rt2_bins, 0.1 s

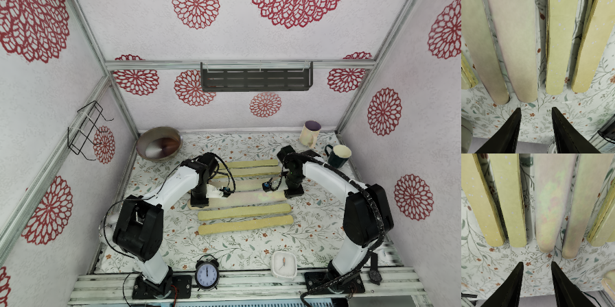R 321 -183 92, 9 -2 -100, 99 9 8, 43. L 288 179 91, 7 5 -100, -100 -3 -7, 43. Camera -119 70 892, 63 -2 -77, -3 -100 0

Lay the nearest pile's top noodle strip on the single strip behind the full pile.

0 113 129 125 129 130 129 140 112 125 125 126 130 128 139
